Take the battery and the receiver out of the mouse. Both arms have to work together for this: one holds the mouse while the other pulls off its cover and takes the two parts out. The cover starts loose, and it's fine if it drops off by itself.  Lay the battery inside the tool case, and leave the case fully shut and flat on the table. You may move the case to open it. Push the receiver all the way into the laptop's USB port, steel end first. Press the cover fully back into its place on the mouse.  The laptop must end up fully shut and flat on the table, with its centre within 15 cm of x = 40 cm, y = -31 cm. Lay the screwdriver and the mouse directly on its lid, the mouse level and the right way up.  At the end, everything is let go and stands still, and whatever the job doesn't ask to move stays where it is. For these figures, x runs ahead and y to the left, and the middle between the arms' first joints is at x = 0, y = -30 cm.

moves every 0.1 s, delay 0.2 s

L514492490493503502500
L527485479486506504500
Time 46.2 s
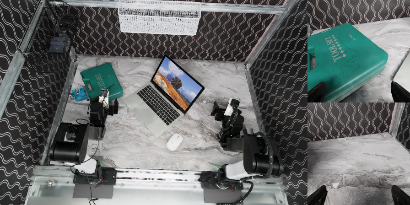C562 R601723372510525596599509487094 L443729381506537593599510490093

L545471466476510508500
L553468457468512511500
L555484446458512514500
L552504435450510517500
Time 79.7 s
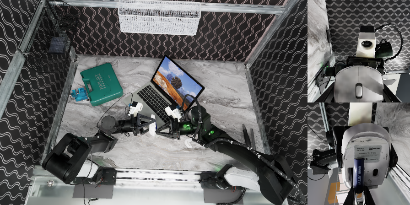C562 R508693320402517493517598502013 L507695331599490507490401500057

R531500487
R527507485499497498500
R523511484498496498500
R514512486497495498500
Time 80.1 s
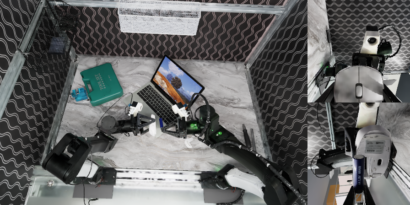C562 R515689321401516497516599505013 L507695331599490507490401500057

R509513487497496498500
R505512489497496498500
R505510490498497499500
R504509490498497500500
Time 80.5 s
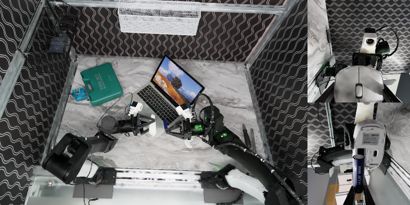C562 R518689319402517496517599504013 L507695331599490507489401500057

R504508491499497500500
R503506493
R502501496
R502500498
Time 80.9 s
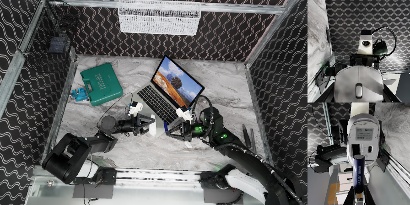C562 R519692318402518494517598502013 L507695331599490507490401500057

hold
hold
hold
hold
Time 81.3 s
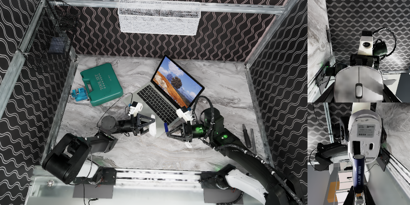C562 R519691317402517493517599504013 L507695331599490507490401501057

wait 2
R506514501500502490500
R513526502501503480500
R521542503503506467500
R527551504506508458500
R529565503506508451500
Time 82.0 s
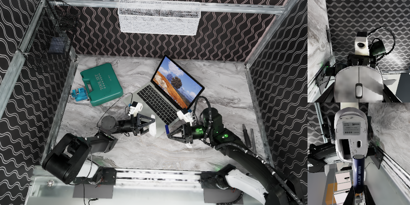C562 R521696316404526494526596502013 L507695331599490507490401501057

R529574501504509446500
R525575501505509444500
R523570505507510445500
R521562511509511448500
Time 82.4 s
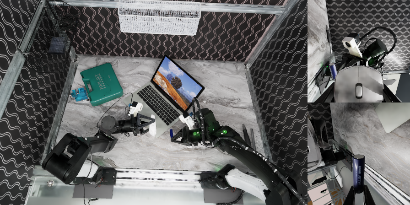C562 R527713316424565500565576502013 L507695331599490507490401501057

R519556516510513452500
R516544517510512467500
R513534516509510481500
R509525514507508492500
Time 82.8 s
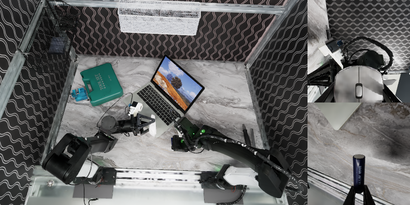C562 R531734314464593502593536503013 L507695331599490507490401501057

R505525510505506496500
R503523508504505497500
R501518507503504497500
R500510507503504498500
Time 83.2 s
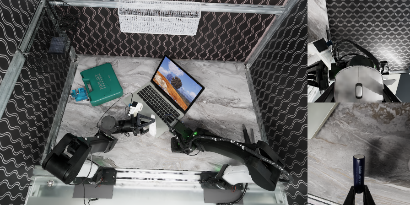C562 R533743315474596507597526500013 L507695331599490507490401501057

R500506507503504498500
R502504505503504498500
R504504504502504497500
R504504503501504496516
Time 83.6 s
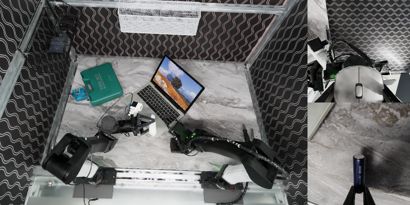C562 R532745316473596509596527500013 L507695331599490507490401501057

R504504503501503496516
R504503502501503497511
R503501502501502498500
R501500501
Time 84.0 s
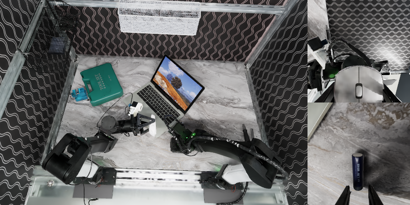C562 R533746317475596510597525498028 L507695331599490507490401501057

hold
hold
hold
hold
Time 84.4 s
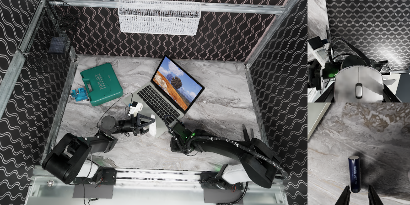C562 R534746318476596512597524497028 L507695331599490507490401501057

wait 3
R500488500
R499476500
R494458501500498511500
R491445501499496521500
R487438499498493533500
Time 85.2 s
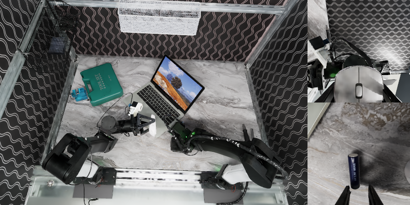C562 R534744318477597511597523496028 L507695331599490507490401501057

R484437498496490541500
R477438495496487546495
R473440492496485549495
R468443490497483551500
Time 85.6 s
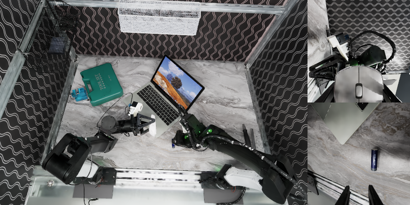C562 R532726320450586512586551497027 L507695331599490507490401501057

R465442491498483553500
R463441493500484552500
R465439495502486551500
R471443497504488544500
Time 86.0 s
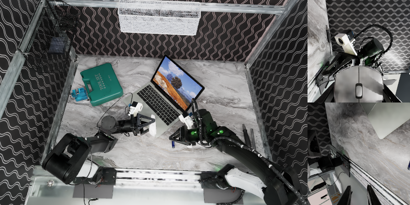C562 R525714320417556503556583498024 L507695331599490507490401501057

R478448499504490538500
R486458499506492527500
R493465497507494519500
R498473495507495512500
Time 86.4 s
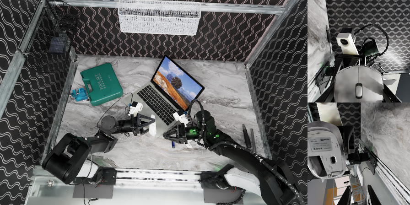C562 R516705320403523496524597498024 L507695331599490507490401501057

R500482495506496508500
R501488494505496506500
R502490495505497505500
R502492495504497504500
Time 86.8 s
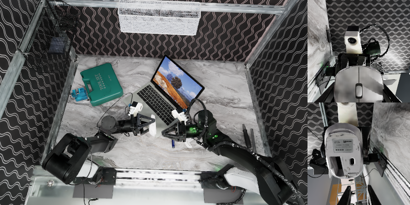C562 R515700321401514495514599501024 L507695331599490507490401501057

R501494497503498503500
R501495498502499502500
R501498500
hold
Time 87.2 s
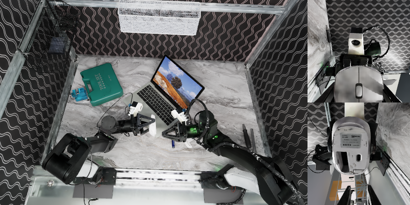C562 R515698319401511492511599504024 L507695331599490507490401501057

hold
R500501502
R500501501
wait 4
R495502502
R490503503
R484503503501501499500
R480503504
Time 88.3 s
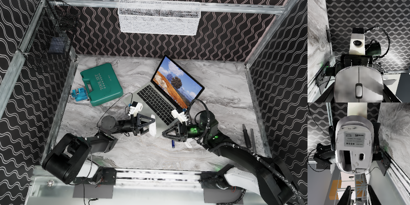C562 R515697319401510492510599505024 L507695331599490507490401501057

R480498505503501501500
R482493507504502502500
R486491507504502503500
R488490505504502503500
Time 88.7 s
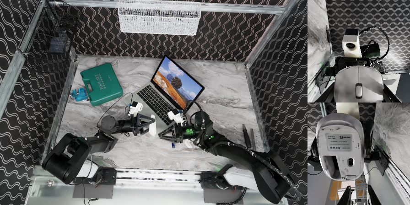C562 R511701319401513492513599503024 L507695331599490507490401501057

R491491505503501503500
R492492504503501502500
R493492505503500502500
R493492504502500502500
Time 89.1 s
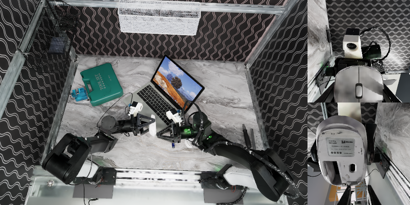C562 R509700319401512493512599504024 L507695331599490507490401501057

R494492504502500502495
R494493503502500502495
R495494503502500502490
R496495502502500501490
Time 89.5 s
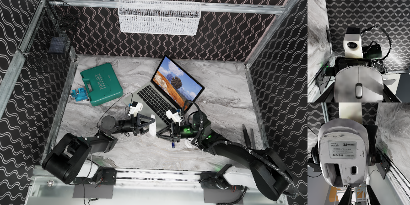C562 R508700320401512493511599504021 L507695331599490507490401501057

R497497501501500500492
R498499500501500500495 L501500498
R498500500501500500495 L501501499
R498499500501500500495 L502501498
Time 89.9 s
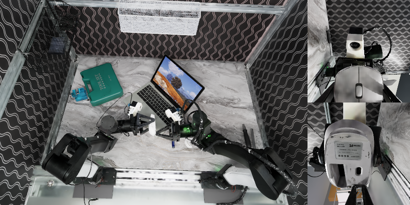C562 R508699320401510493510599505008 L506695331599490508490401500057

L502501499
L501501499
L502501499
R501500500501500500505 L502501499
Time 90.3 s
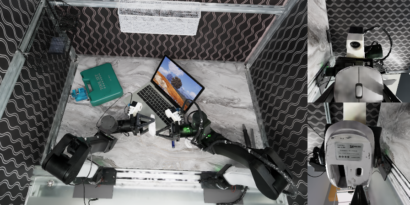C562 R508699320401510493510599506000 L506695331599490507490401500057

R503500500 L501501499
R506499501 L501501499
R509499501 L502501499
R511499501 L502501499
R513498500
R521498500
R527499500 L499501501
R528502497 L499501502
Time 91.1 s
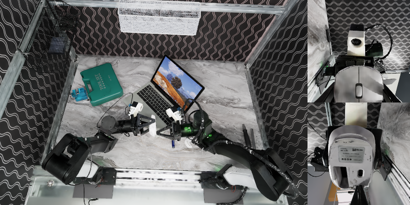C562 R509698321401510494509599506000 L507695330599490506490401500057

R525506493498497498500 L499501502
R518511490497496497500 L499501501
R512513490496496497500
R508513490496497497500
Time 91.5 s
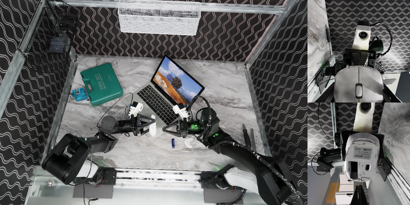C562 R515694323400508496508599509000 L507695330599490506490401500057

R507512491497497498500
R507511492498498498500
R507510492498498499500
R506509494
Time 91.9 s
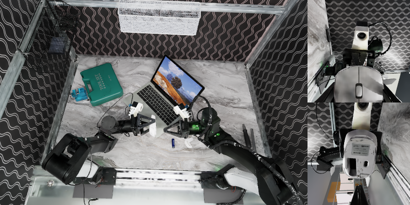C562 R516695322401509495509599508000 L507695330599490506490401500057

R504505496
R502501498
hold
hold
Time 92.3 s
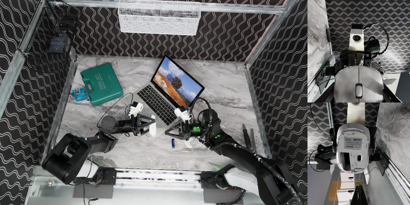C562 R518697321401510493510599506000 L507695330599490506490401500057

hold
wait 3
R496501501500500499514
R493501500500500499507
R487501499500501499508
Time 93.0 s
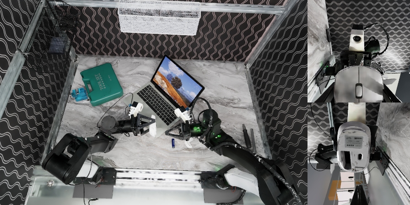C562 R518697320401510493510599506002 L507695330599490506490401500057

R483502500
R480501501500502500511
R480499504500503500508
R481497505501503501507
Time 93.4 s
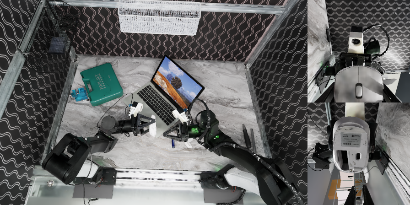C562 R515698319401511491511599506013 L507695330599490506490401500057

R482495506501503502500
R484492507502503502500
R485491507502503502500
R487489507502503502500
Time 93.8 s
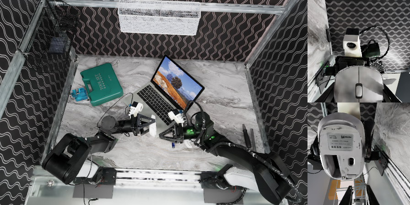C562 R511701318401513491512599505020 L507695330599490506490401500057

R488489507502502503500
R491490507501502502500
R492490506501502502500
R493489506501502502500
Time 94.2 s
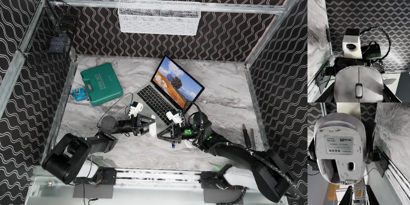C562 R509701318401513492512599505020 L507695330599490506490401500057

R493490505501502502500
R493490505
R494492504
R496494503
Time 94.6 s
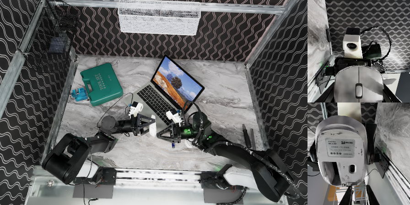C562 R509700319401513492512599505020 L507695330599490506490401500057

R497495502 L501502499
R497495501 L501502499
R498495501 L501502499
R501494501 L501502499
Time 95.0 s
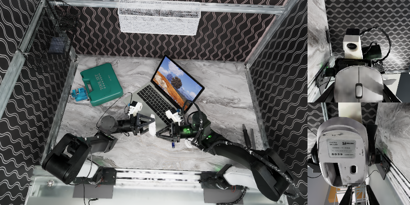C562 R508700319401512494512599504020 L506695331599489507489401499057

R503494501 L502502499
R505493502 L502502499
R506492502 L501502499
R506491501 L502502499
R504490501 L502502498
R505494500 L501502499
R505499499
R505499499
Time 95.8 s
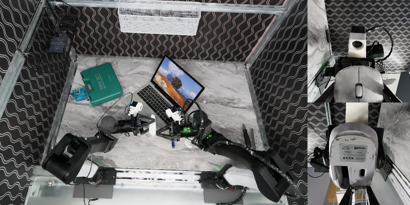C562 R508697320401511494510599506021 L507695331599489507489401500057

R505499499
R505499499
R505498499
R505498499
R504499498
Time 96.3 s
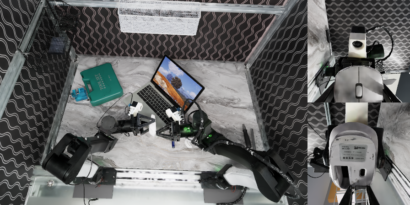C562 R508697320401511494511599505021 L507695331599489507489401500057

R502503498
R501506498
R500506499
R500505499
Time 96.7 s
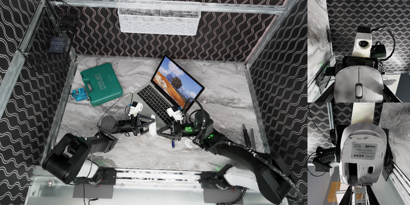C562 R509695320401510494510599507021 L507696331599490507490401501057

R500505500
R500504500
R500504500
R500504500
